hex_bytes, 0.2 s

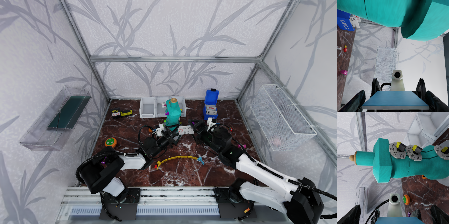R 129 628 409, -63 21 75, 23 97 -8, 87. L 62 650 399, 78 -11 62, -21 -97 9, 72. Camera 887, 1 77 63, 100 -1 0

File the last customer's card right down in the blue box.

81380280180080080004C7FB7FF7FD7FB7F580A42E
